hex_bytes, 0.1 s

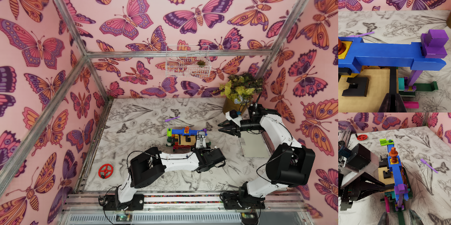R 261 651 423, -90 41 16, 17 0 99, 23. L 150 763 395, 0 48 87, 100 2 -1, 9. Camera 885, -1 78 63, 100 2 0

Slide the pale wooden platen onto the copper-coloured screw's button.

800800800800800800C2C8177FD8217F97FF7FCFFF
